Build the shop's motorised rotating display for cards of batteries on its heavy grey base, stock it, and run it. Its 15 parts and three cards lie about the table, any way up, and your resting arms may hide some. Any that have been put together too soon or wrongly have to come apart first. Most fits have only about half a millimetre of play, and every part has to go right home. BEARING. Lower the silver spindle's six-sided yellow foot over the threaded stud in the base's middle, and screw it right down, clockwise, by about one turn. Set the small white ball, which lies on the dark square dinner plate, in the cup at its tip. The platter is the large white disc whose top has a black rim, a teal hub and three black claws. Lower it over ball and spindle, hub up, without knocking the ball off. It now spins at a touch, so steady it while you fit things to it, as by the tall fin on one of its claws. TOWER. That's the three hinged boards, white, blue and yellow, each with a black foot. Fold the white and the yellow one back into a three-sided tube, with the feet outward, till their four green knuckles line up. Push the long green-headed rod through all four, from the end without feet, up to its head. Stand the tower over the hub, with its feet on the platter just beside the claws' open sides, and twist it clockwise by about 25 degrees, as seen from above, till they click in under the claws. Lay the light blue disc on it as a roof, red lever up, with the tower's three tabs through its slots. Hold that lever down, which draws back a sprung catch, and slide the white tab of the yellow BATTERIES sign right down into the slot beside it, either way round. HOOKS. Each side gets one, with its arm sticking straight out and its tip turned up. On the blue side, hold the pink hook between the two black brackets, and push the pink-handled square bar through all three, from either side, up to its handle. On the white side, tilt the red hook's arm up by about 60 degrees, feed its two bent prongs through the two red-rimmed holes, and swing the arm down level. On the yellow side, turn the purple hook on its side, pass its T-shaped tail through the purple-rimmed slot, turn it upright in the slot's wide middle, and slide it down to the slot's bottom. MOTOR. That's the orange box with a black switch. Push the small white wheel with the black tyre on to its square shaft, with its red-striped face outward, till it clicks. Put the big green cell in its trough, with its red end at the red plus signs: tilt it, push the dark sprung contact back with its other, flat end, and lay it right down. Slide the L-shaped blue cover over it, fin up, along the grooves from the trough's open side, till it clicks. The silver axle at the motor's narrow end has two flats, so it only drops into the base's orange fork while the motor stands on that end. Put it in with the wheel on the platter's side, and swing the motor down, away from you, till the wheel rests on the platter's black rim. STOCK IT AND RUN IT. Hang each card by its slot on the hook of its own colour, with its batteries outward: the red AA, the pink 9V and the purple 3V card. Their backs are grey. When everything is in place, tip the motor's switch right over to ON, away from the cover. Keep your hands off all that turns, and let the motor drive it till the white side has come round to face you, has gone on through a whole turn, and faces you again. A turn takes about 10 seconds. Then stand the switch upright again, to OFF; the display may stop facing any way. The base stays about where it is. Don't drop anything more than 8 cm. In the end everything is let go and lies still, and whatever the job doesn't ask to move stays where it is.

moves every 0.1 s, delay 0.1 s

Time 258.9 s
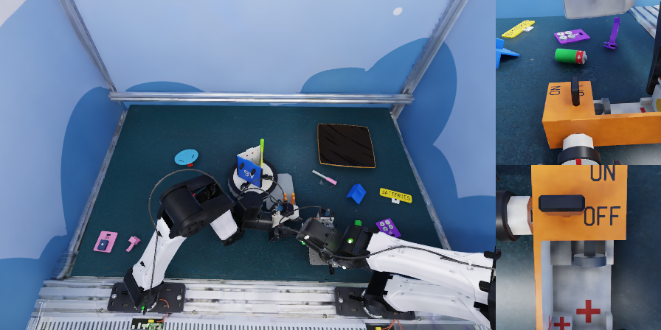C554 R551703317500595533600500498039 L540701336597525495494502400034

R502499501 L483511503495497506500
R501500501 L484511503495497507500
L484512504495497507500
L484512504495497507500
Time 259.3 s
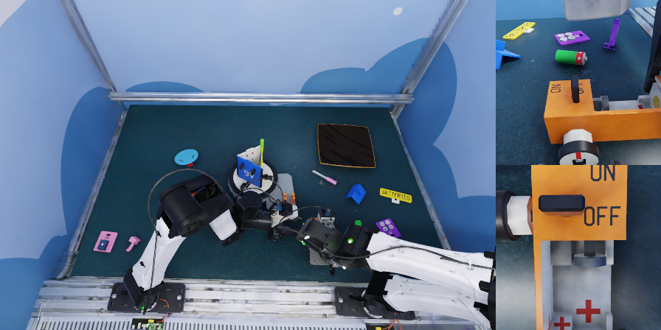C554 R551703317501594533600499498039 L540701336597524495494502400034

L486513503495498507500
L490514500495499506500
L495511498496500505500
L498507497498500503500
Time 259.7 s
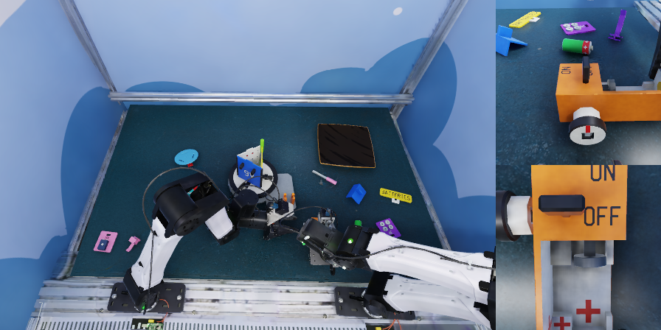C554 R551703317502594533600499498039 L536702337596528497497499400034

L499503499
hold
hold
L501498500
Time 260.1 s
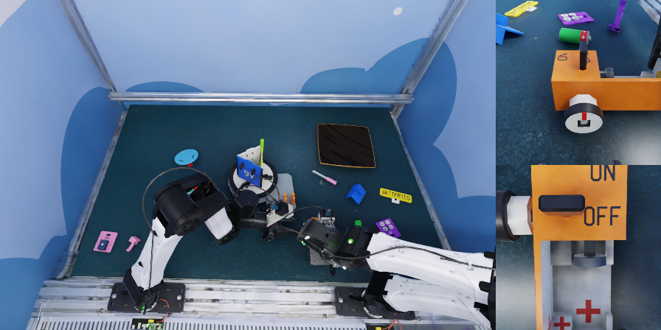C554 R551703317502594533600499498039 L536704337595531496497497400034

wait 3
L502499499
L504499497501500499500
L506499498501500498487
L509498498501500498487
L511499498501500498484
L512500499501499498490
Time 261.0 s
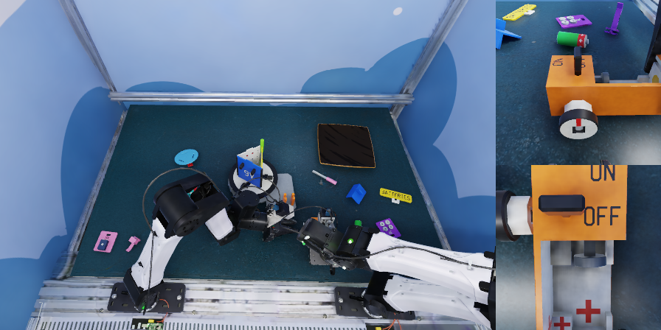C554 R551703317501594533600499498039 L536703336595530495496498400020

L511500501501499498492
L509502501
L507504502
L507506502
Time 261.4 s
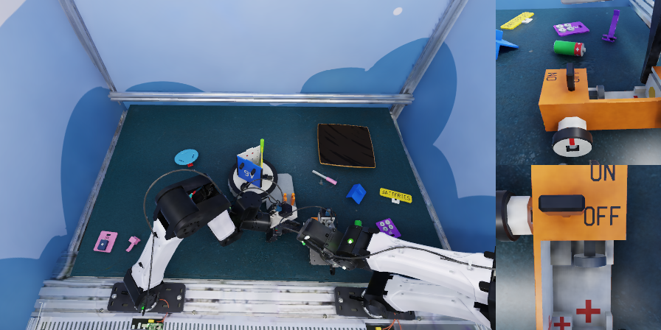C554 R551703317501594533600499498039 L538702335596528495495500400010

L508506502
L510507502
L511508501
L511509501497498501500
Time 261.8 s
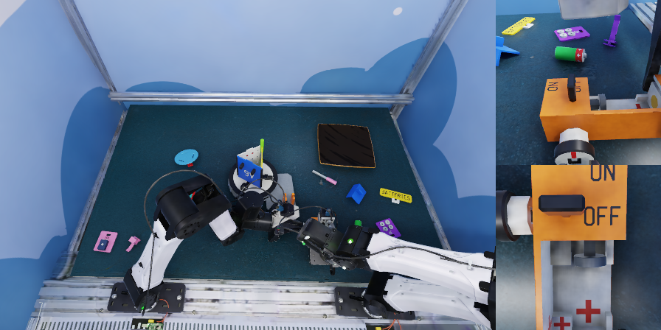C554 R551703317501594533600499498039 L540701335596527496495502400010

L510511501497498501500
L510512501497498502500
L508513501497499502500
L507513501497499502500
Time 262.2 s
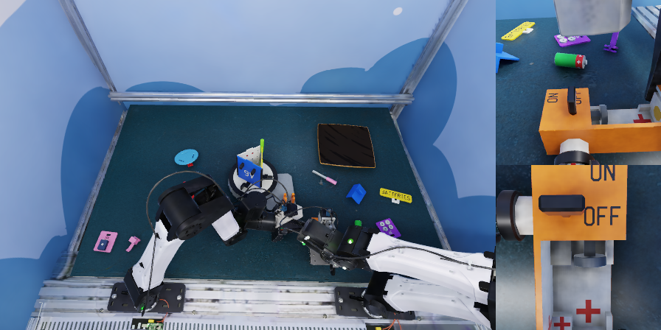C554 R552703317502594533600499497039 L543700335596526496495502400010

R498499501 L505513502497498502500
R498499501 L503513504496498502500
R497499500 L498513503496498502500
R497499500 L494513502497498502500
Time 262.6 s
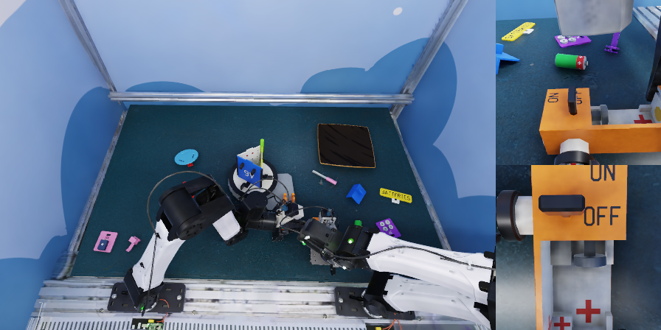C554 R552703318503594533600499496039 L543700335596526496495502400010

R497499500 L494513503497498502500
R497499500 L492513501497498502500
R498499500 L491511502497498502500
L490510502497499501500
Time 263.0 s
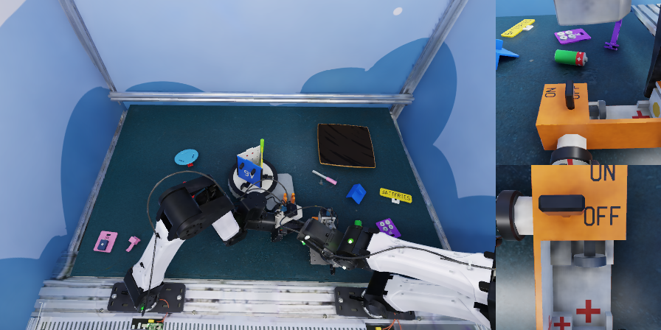C554 R552703318502594534600499497039 L542701335596527496496501400010

L490508502
L491505502
L492505500
L495504499
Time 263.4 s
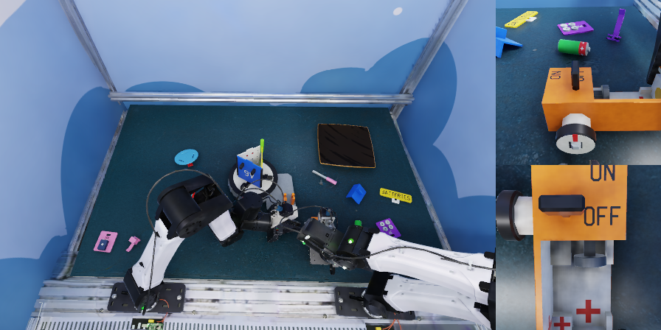C554 R551703318501594534600500497039 L539703336596528497497500400010

L498502500
L499502500
L500502500
L500502500
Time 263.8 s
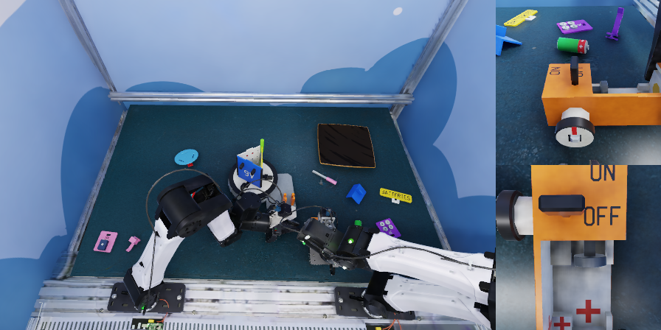C554 R551703318501594534600500497039 L538703336596528497497500400010

L499503500
L499504500
L499505500
L499506499
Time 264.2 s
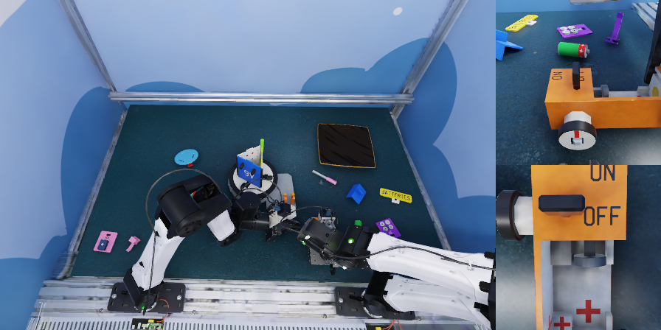C554 R552703318502594533600499497039 L538702336596527497496500400010

L499505499
L500503500
hold
hold
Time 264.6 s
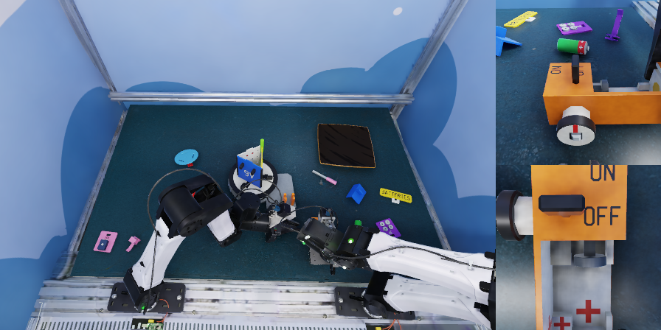C554 R551703318501594533600499497039 L538703336596527496497499400010

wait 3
L497496500
L494492500
L486482500
L480471499
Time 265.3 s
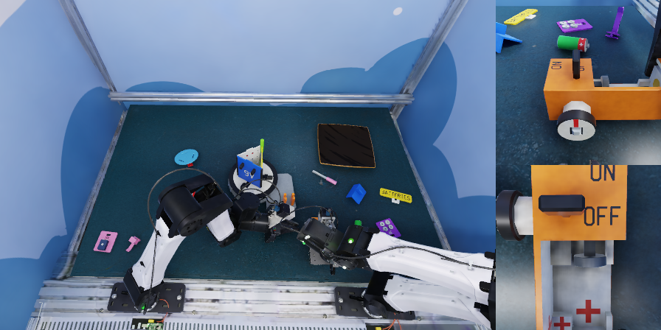C554 R551703318501594533600499497039 L537704336596528496497498400010

L482465500
L487469500503501499500
L493484497
L495495495
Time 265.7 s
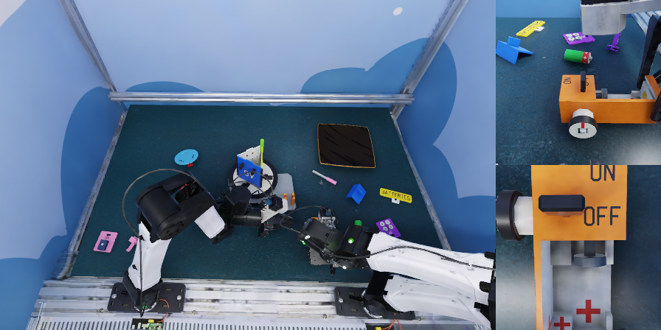C554 R551703318501594533600499497039 L532695337596527498498498400010

L497498496
L498496497
L499494498
L499493498
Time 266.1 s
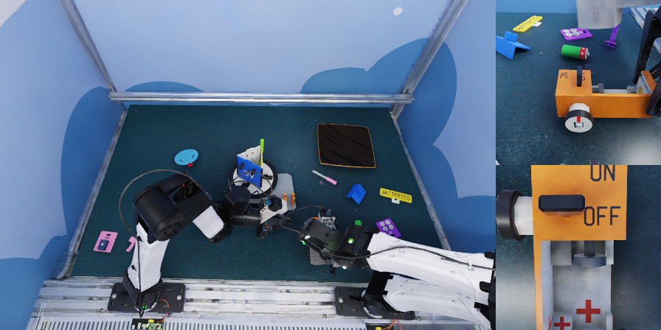C554 R551703318501594533600499497039 L531696336596528497498497400010

L499493499
L500494499
L500498500
hold
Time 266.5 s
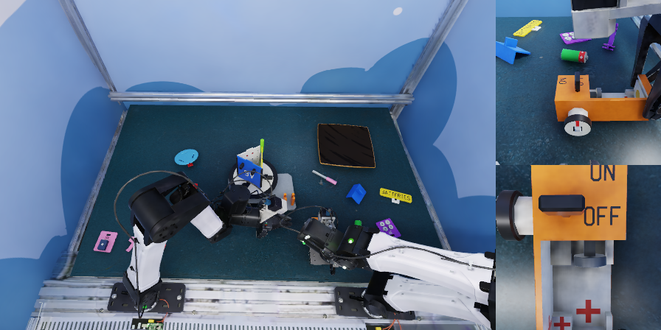C554 R551703318501594533600499497039 L531694336596528497497499400010

hold
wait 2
L493498501498497501500
L486495501497494502500
L467486504494485506500
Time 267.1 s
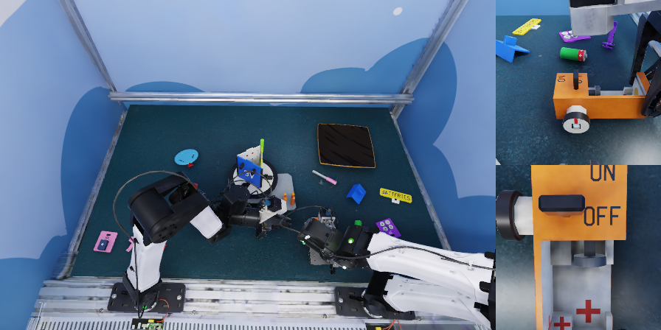C554 R551703318501594533600499497039 L529694336596529497497499400010

L453478509492477509500
L439474513489469512500
L432478515486465515500
L426488514482463518500
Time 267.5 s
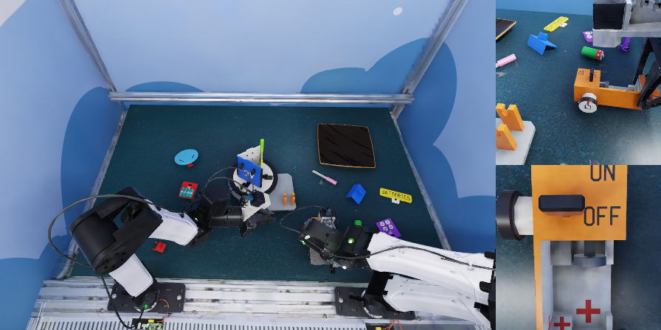C554 R551703318501594533600499497039 L515682337593533515517497401010

L421498511478462521500
L417505508475461522500
L416507506473461523500
L416501505474461522500
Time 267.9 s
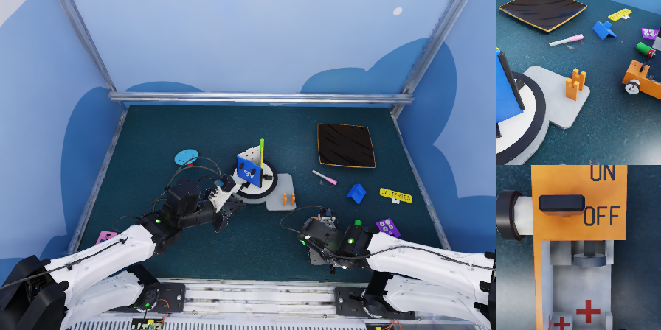C554 R551703318501594533600499497039 L492671342579546542551491414010

L415496503475461521500
L414495499475461521500
L414493497476462520500
L418491495478464519500
